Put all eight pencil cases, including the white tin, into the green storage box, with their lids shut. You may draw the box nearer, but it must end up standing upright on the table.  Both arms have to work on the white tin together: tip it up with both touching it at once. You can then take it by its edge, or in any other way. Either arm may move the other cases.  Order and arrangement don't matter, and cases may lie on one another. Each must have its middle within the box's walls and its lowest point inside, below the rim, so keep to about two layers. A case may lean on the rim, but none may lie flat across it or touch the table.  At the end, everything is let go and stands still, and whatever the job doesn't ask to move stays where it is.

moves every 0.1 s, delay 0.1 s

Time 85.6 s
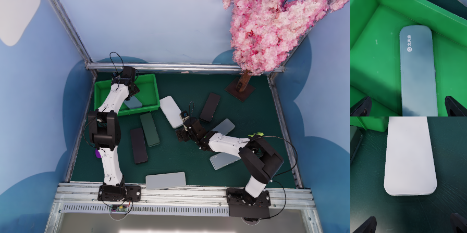C562 R517734360466571562587499549092 L434722402466586537576503564091

L518494470499508496500
L519491471501508496500
L521490463502509496500
L519485474503508496500
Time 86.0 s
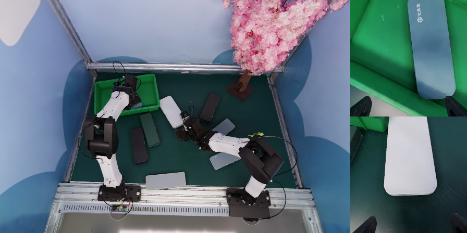C562 R517734360466571562587499549092 L437726389468589533580507559091

L519485475504508495500
L519488473504508495500
L521494462501509495500
L518491472502508495500
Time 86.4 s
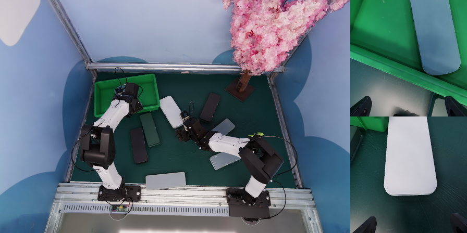C562 R517734360466571562587499549092 L440725378471590534584507553091

L518490475502508495500
L518493471502508495500
L521496461500509495500
L518494470501508495500
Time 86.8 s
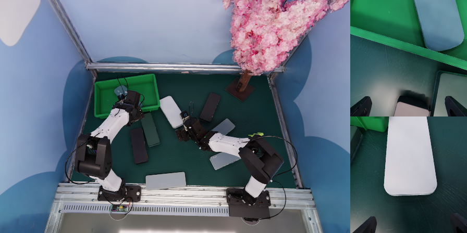C562 R517734360466571562587499549092 L444726367475590534588506548091

L518493471501507495500
L518496467500507495500
L520499458499509495500
L517497468500507495500
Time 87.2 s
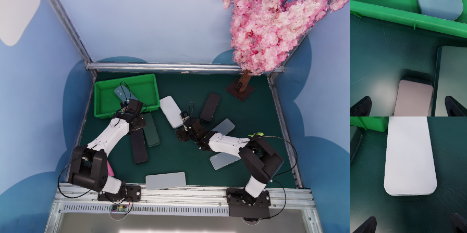C562 R517734360466571562587499549092 L448726357479591536591505541091

L515497467499506495500
L516499464498506496500
L518503454496507496500
L515500464497505495500
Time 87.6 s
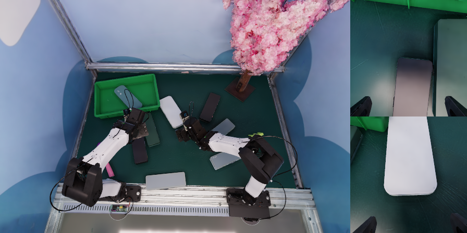C562 R517734360466571562587499549092 L452727347483591537594504533091

L512503466497504495500
L511506467497503495500
L513508464497504496500
L512506468497503496500
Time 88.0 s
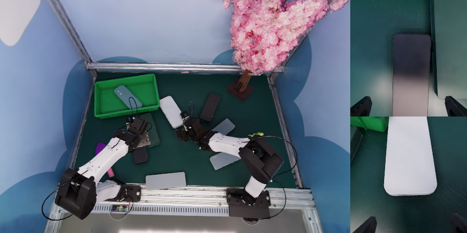C562 R517734360466571562587499549092 L455729337487592536596504527091

L509503476498502496500
L505506482498500496500
L504508486498499496500
L504509489498499497500
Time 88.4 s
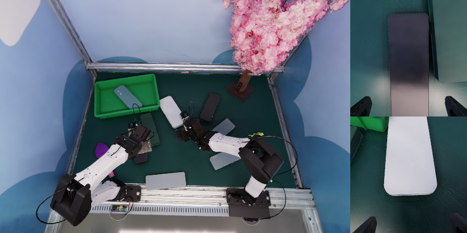C562 R517734360466571562587499549092 L457731331488593535597503524091

L506507493499500496500
L506506495500500496500
L506507495500500496500
L506508495500500496500
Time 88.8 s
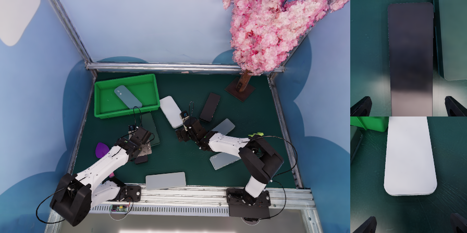C562 R517734360466571562587499549092 L457734329488593534597504524091

L506505496500500496500
L505502497500500496500
L506500497500500496500
L505500496499500497500
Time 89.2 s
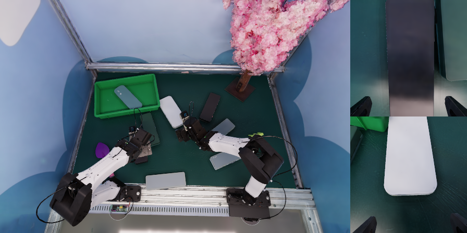C562 R517734360466571562587499549092 L457735329489593535597503523091

L505500496499500497500
L504500496499500497500
L503500496499500497500
L502500497
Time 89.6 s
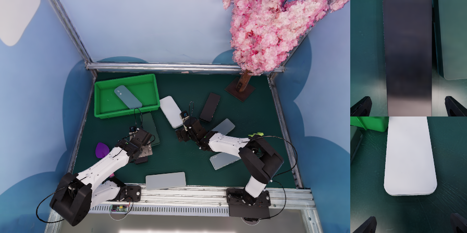C562 R517734360466571562587499549092 L458736329490593534597502523091

L501499498
hold
hold
hold
